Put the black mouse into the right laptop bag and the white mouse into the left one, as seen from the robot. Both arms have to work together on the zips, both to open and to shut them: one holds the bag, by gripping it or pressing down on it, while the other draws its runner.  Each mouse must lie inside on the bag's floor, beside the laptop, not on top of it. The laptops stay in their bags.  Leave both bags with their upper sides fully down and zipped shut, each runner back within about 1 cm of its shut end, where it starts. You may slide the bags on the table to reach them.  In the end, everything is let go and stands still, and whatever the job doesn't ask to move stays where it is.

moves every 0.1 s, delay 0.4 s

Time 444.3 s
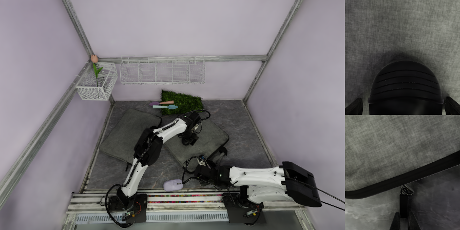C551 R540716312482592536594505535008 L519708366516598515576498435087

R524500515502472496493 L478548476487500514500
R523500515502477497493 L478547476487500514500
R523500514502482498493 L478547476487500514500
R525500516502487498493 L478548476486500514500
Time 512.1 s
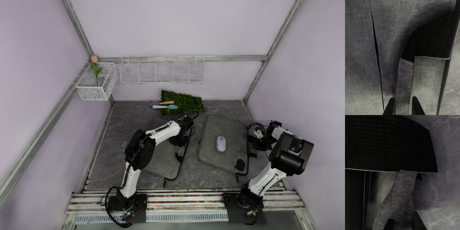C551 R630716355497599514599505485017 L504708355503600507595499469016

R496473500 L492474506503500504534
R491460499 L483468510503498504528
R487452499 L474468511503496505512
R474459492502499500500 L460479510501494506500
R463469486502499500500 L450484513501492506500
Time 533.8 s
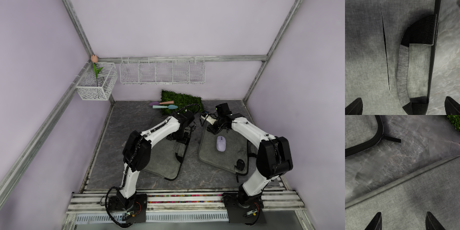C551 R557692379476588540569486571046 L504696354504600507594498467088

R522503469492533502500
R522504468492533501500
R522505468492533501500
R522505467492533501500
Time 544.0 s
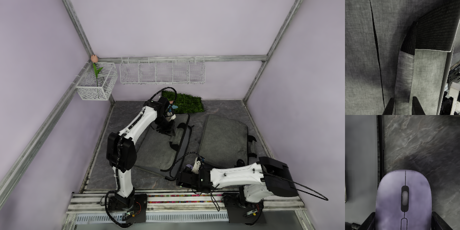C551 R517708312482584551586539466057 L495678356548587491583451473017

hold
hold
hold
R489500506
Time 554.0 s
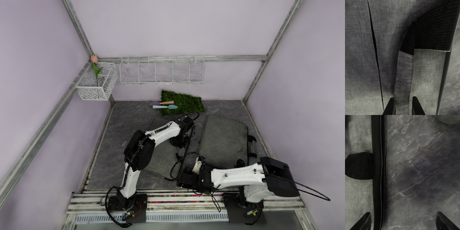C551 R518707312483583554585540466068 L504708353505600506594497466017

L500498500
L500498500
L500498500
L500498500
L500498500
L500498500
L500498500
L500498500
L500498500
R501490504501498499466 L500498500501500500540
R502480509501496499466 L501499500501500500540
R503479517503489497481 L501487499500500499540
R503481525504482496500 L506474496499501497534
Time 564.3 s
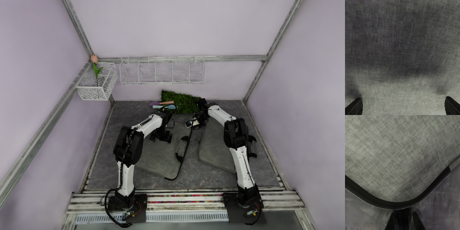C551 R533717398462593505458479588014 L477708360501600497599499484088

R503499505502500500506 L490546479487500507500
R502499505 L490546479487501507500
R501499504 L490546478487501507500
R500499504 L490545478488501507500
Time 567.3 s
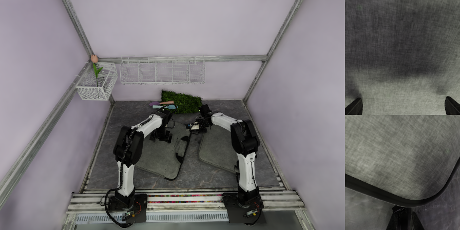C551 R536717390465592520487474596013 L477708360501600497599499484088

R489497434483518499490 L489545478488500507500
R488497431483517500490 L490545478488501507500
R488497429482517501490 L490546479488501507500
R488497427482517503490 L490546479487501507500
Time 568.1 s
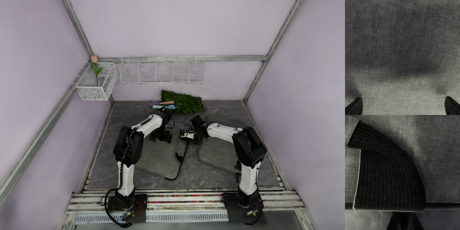C551 R529717368478595522523484596012 L477708360501600497599499484088

R486497423484515504490 L490547479487501507500
R485497423485515504490 L490546479488501507500
R485497423486515504490 L490546479488501507500
R485497424487515504490 L489546478488500507500
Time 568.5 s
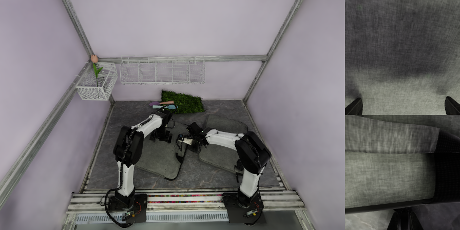C551 R525717355478596520538489592012 L477708360501600497599499484088

R485496424487514504490 L490546479488500507500
R486496426488514504490 L490546479488501507500
R486495427488514504490 L490546479488501507500
R487494429488515504490 L490546479488501507500
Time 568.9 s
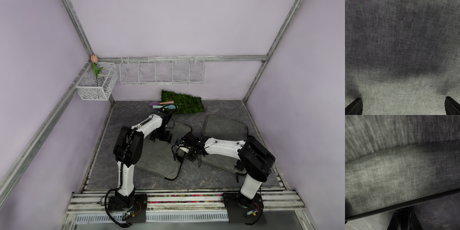C551 R520717341481596522551490585011 L477708360501600497599499484088

R488493433488516505490 L490546479488500507500
R491491437488519506490 L490546479488500507500
R494490442488522508490 L490546479488501507500
R494490449489526509491 L490546479488501507500
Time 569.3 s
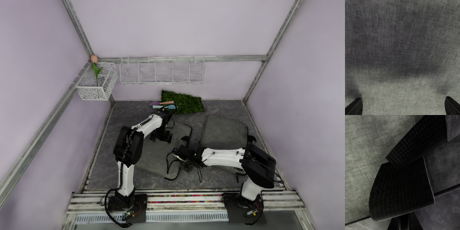C551 R514717325482596524561492579011 L477708360501600497599498484088

R494489455490529509491 L490546479487501507500
R489490461491531510491 L490546479488500507500
R484490466492532510491 L490546478488500507500
R477492472493533510491 L489546478488501507500
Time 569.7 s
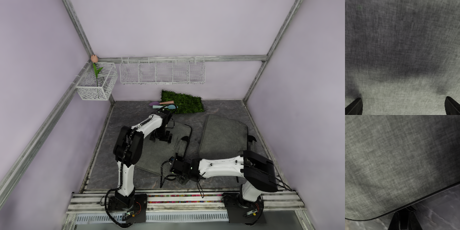C551 R508716310480595522571499570010 L477708360501600497599498484088

R472494477494533510491 L490546479488501507500
R468493485495533512492 L490547479487501507500
R464489492496533514492 L490547479487500507500
R464486498497531515492 L490546478488500507500
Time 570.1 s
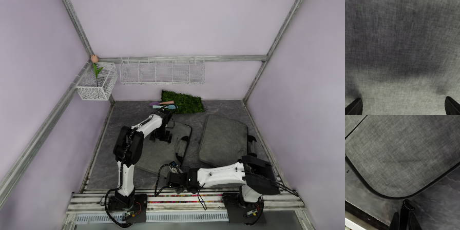C551 R503715300477594526586507551010 L477708360501600497599498484088

R465485501498528516492 L489546478488501507500
R468484503499525516492 L490546478488501507500
R474484502499519514491 L490547479487501507500
R476484503500515513491 L490546479488500507500
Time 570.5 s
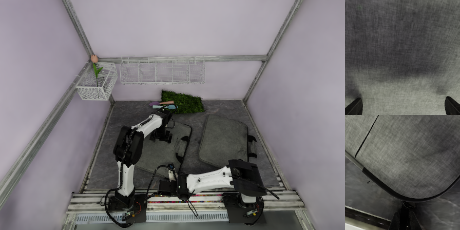C551 R495717297482593531596509527009 L477708360501600497599498484088

R477484503500511513491 L490546479488500507500
R476483504501510513491 L489546478488501507500
R476483504501509512491 L490546479488501507500
R475483505501508512491 L490546479488501507500
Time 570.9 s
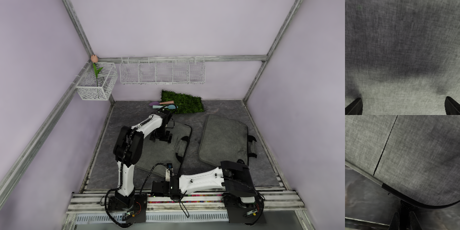C551 R489717298484592535599514511010 L477708360501600497599498484088

R476483505501507512491 L490546479488500507500
R476482505501507512491 L490546479488500507500
R479483504501507512491 L490546479488501507500
R481483503501507512491 L490546479488501507500
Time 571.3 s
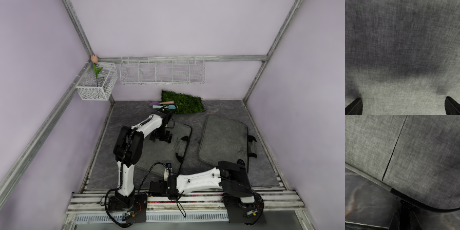C551 R486717299484592536599515507010 L477708360501600497599498484088

R484483502500506512491 L490546479488501507500
R484483502500506511491 L490546479488500507500
R484483502500506511491 L490547479487500507500
R484483501500506511491 L490546479488501507500
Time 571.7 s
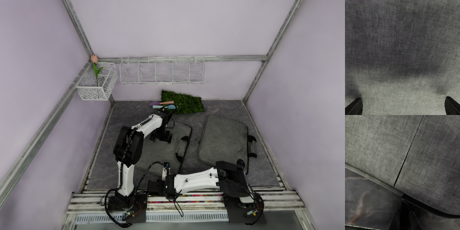C551 R484717300483592536599516506010 L477708360501600497599498484088

R485484501500505511491 L490546478488501507500
R486485501500504510491 L489546478488501507500
R487486501500502509491 L490546479488501507500
R487486501500501508491 L490547479487501507500
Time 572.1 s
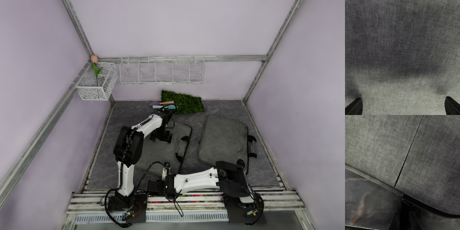C551 R484716300483591537599517504010 L477708360501600497599498484088

R488487500501500507491 L490547479487500507500
R489488500500500506491 L490546479488500507500
R491489500500500505491 L489545478488501507500
R492492500500499504491 L489546478488501507500
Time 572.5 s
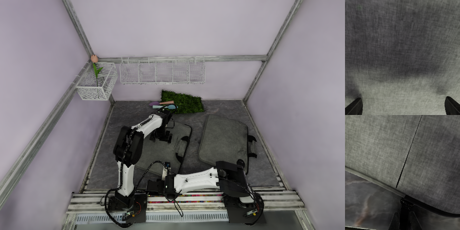C551 R483716300482591537598519501010 L477708360501600497599498484088

R492494499500499504491 L490546479488501507500
R493495499500499503491 L490547479488500507500
R493495499500499503491 L490546479488500507500
R496497498500499502531 L492535484492501505500
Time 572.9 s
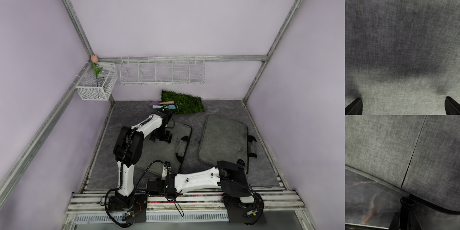C551 R482714301480590538598522500010 L477708360501600497599498484088

R499500496500500500531 L495523490497501503500
R501488496500499498524 L497514495501501501500
R513481496501497492500 L499504499505500499500
R518473498501496489500 L499491499504500499500
R537480498501496481500 L499478498
R554494497501496473500 L498466496
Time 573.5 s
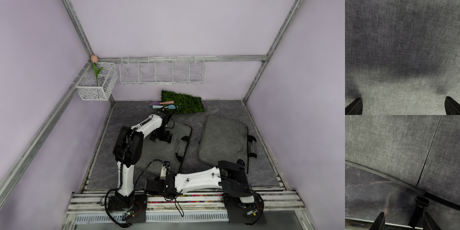C551 R478712300473588538595531496040 L477708360501600498599498484088

R566505495501495469500 L497453494
R575511494501495467500 L493449486503500499500
R579510492501495468500 L488450477503500500500
R571519493501495468500 L489465479
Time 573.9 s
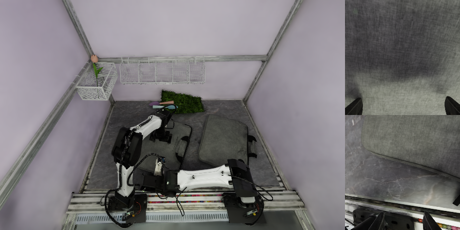C551 R467692300456581538587549495040 L477707360502600499599498483088

R573524492502495468500 L488471476
R567537494502495466500 L490483482
R562543495502495466500 L492489487
R565535496502496467500 L489484482
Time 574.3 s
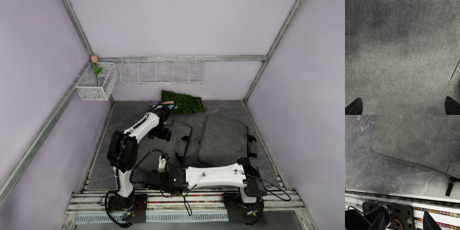C551 R473681300456581538587550495040 L476695357503600502598497483088

R563536497502496468500 L490486485
R571527495502495468500 L487478478
R575521494502495469500 L485473473
R570526495502495468500 L487479477
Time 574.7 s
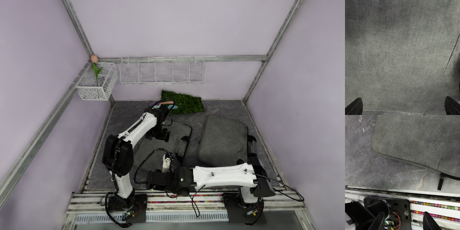C551 R478677298456582538587549495040 L474690353503600501598498482088

R562533497503495468500 L490486483
R554543499503496467500 L494495491
R551547499503496466500 L495499495
R550547498503495467500 L496499496
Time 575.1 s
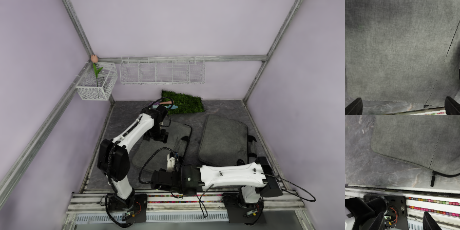C551 R483672297456582537587550495040 L472684348503600502598497482088

R549547498503495467500 L496499496
R546542499502495469500 L496499497
R540532500502496473500 L497498498
R535522500501497478500 L498497499
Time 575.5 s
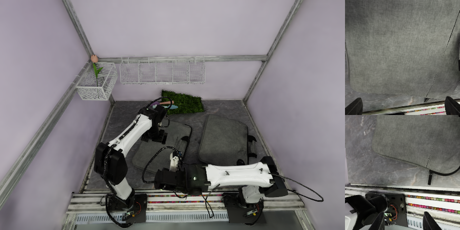C551 R486671297456582538587549494040 L471682346503600502598498482088

R530514500501498483500 L499498500
R526509500500499486500
R521507500500500489500
R517505500500500492500
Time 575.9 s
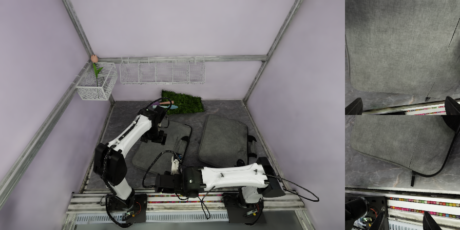C551 R491679297467587538593536498040 L470682345502600501599498483088

R512504500500501494500
R508502500500501496500
R504501500
hold
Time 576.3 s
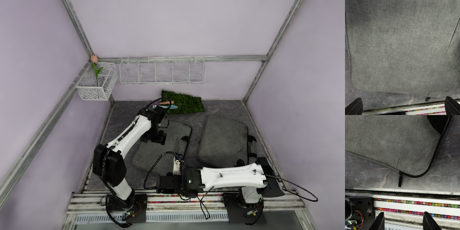C551 R495681297475589538596528499040 L469682344502600502599499483088

R499499500
R498498500
R498498500
R498498500
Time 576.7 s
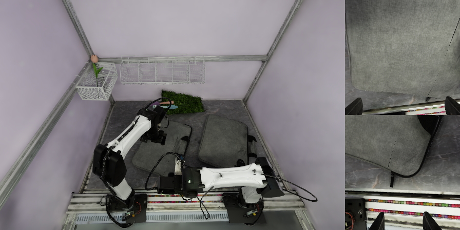C551 R498682297479590538597523500040 L469682344502600502599499483088

R498498500
R498498500
R498498500
R499498500
R499498500
R499498500
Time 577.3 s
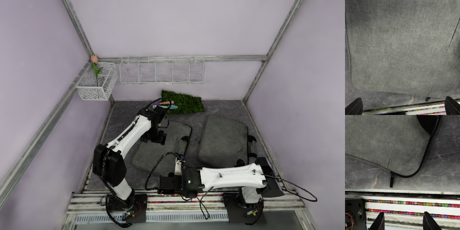C551 R498682297480590538597523499040 L469682344502600502599499483088

R499498500
hold
hold
hold
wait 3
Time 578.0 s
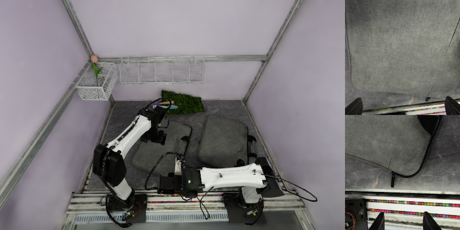C551 R498682297479590538597523499040 L469682345502600502599499483088

hold
hold
hold
hold
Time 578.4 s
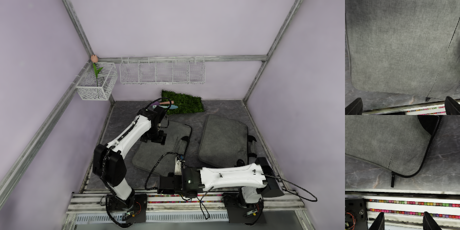C551 R498682297479590538597523499040 L469682345502600502599499483088

done
